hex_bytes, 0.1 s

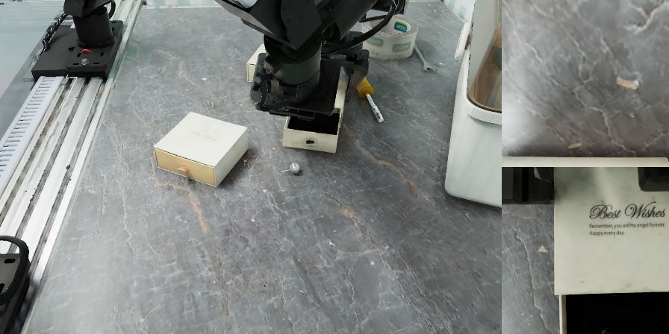R 61 341 534, 11 80 59, 97 3 -23, 10. L 107 366 623, -2 100 1, 97 2 -23, 79. Camera 388, 0 64 77, 100 1 0

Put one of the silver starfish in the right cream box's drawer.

7E87FC8187FA80C800FFF8008008008008008002A1
